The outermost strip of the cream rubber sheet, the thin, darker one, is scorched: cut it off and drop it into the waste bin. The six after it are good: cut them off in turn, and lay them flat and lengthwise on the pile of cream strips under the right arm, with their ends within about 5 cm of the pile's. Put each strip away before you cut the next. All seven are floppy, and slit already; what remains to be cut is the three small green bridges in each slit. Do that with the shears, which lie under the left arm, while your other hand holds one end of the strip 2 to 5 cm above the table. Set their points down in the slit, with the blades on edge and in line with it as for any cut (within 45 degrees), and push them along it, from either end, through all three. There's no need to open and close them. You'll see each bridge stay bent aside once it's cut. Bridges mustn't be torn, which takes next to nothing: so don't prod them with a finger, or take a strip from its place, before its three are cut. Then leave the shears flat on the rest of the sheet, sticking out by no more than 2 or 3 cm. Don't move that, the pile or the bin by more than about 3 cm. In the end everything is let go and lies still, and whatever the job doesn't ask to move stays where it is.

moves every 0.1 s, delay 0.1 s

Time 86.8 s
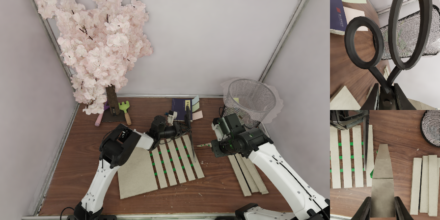C549 R562671353492591541598498522032 L539703399594516531523405480022

R511472499496499500490 L489478512504492497490
R519475498495498499490 L487477513504491497490
R518476501496498500490 L488477512504492497490
R524481504498497500490 L486477513504491497490
R530490503498496500490 L486478513504491497490
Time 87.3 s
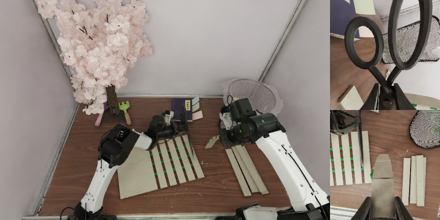C549 R569660355494592538598498520032 L536703402591517538525405483022

R535494506498496500490 L486479512504491497490
R535495508499495501490 L486478513505492497490
R533494510500493501490 L486477513505492497490
R534495511501493502490 L486477513506491497490
R522495509502493502490 L489476510506493496490
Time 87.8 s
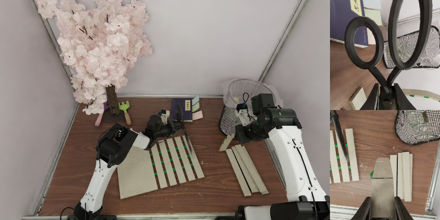C549 R587660358496594535599498516032 L531704406587519545527405487022

R522495509502492502490 L489476509506493496490
R525494510503492502490 L489475509506493496490
R532494513503493502490 L487475511507492497490
R525495510503495502490 L490473510507493497490
R522500510502494502490 L488473511508493497490
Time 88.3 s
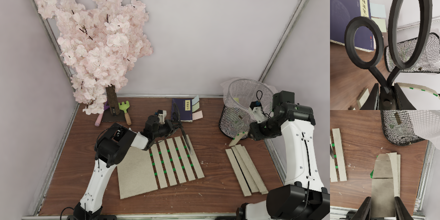C549 R601660362497594534599497517032 L527705408584520550529405490022

R523504510503494502490 L487473511508493497490
R520504511503494503490 L488474510508493497490
R520512504504495502490 L486475511508492497490
R514517498504494502490 L485475512508492498490
R510523485504495502490 L485474511509492498490
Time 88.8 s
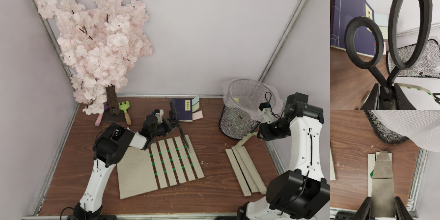C549 R611666362495594532598499519032 L524705410581521555530405491022

R507522474505496502490 L486473511509493498490
R503513476506496500490 L489473509509494498490
R503511476507496500490 L491473508510495498490
R504514477506495500490 L492474507510495499490
R505518477505496501490 L492474506510495499490
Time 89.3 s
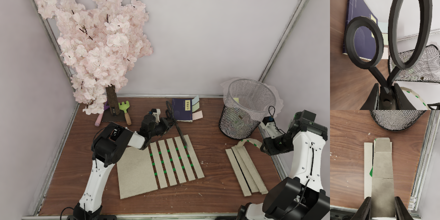C549 R614675350493594533598500520032 L520705412578522559532406492022

R505522478504496500490 L492474506511496499490
R504524480505496499490 L492473506511496499490
R503524482505496499490 L493473506511496499490
R503527484505496500490 L494473506511497499490
R503529487506496500490 L496472505512497500490
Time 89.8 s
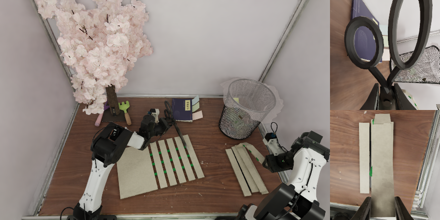C549 R617686340493595531598501520032 L519706413576522561534406491022

R502529490506496500490 L496472505512498500490
R501531491506496500490 L497472505512498500490
R501530494506496500490 L497472504512498499490
R501529495506496500490 L497473504512498499490
R500518500506496500490 L497473504511498499490
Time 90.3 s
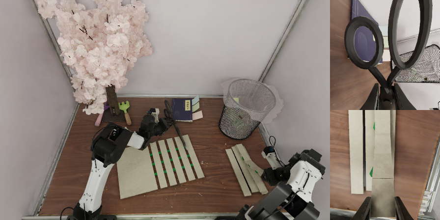C549 R619701332493595531598501520032 L518705413576522561536408488022

R499515502506496500490 L497473504510498499490
R499514503506497501490 L497475504509498499490
R497516501505498502490 L498481503508499499490
R497515501504498502490 L499490502505499499490
R496512502504498502490
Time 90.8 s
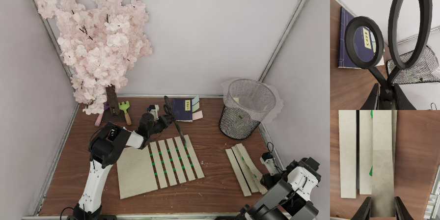C549 R620708330494594533598498522032 L518697415575513564535409478022

R496510502504498503490 L499508500
R496510501504499503490 L500509499
R496510501504499503490 L500508499
R495510501503499503490 L500508499
R495508501503499503490 L500507500498501502490
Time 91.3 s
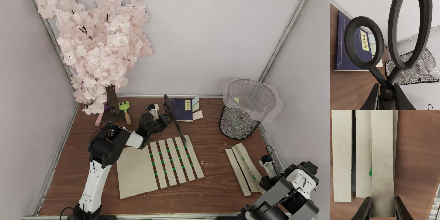C549 R620712330495594534597498522032 L518697415575513565535409478022

R495505502503499503490 L500507500
R495503502503499503490 L501506500
R494502502503499503490 L501506500
R494502502502499503490 L501504500
R494502502502499504490 L501503500
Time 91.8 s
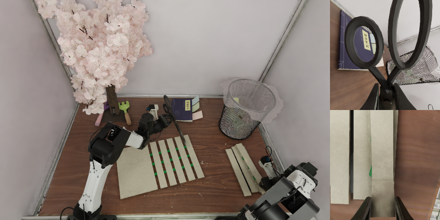C549 R620713330495594534597497523032 L517698414575515565537409479022

R494501502502499504490 L501502500
R494501501502499503490
R495500501
R497500500
R498499500
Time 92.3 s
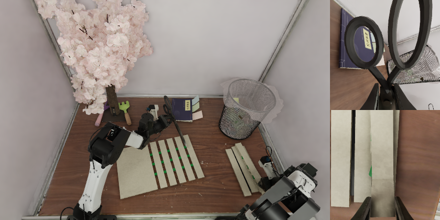C549 R620713330493593537597499523032 L518698414575516564537409479022

R498499499
hold
hold
hold
hold
hold
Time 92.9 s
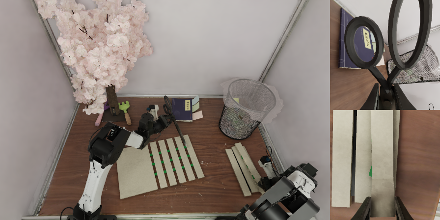C549 R620713331493593537597498523032 L518698414575516564537409479022

hold
hold
hold
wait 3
R501500500499500500514
R501500500499500500507
